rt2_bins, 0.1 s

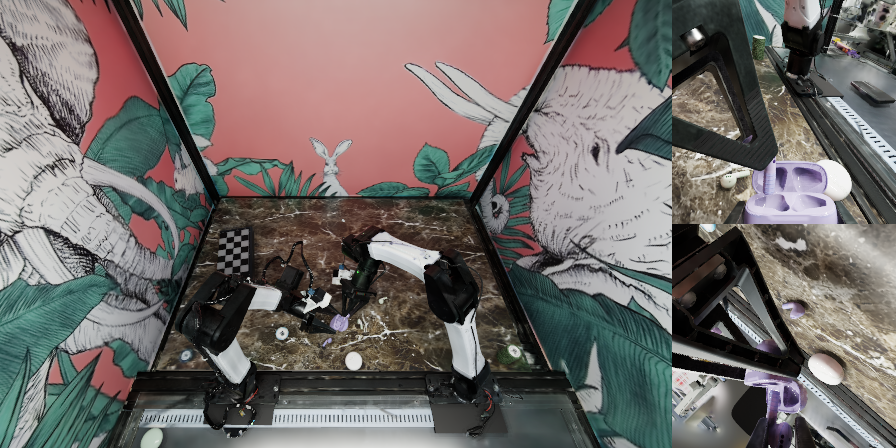R 177 16 112, -65 40 -65, 17 -76 -63, 14. L 159 54 81, -34 -92 -19, -94 30 18, 49. Camera -126 53 887, 63 -1 -77, 0 -100 0

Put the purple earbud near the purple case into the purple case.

0 128 128 128 128 128 128 228 128 128 128 128 128 128 150
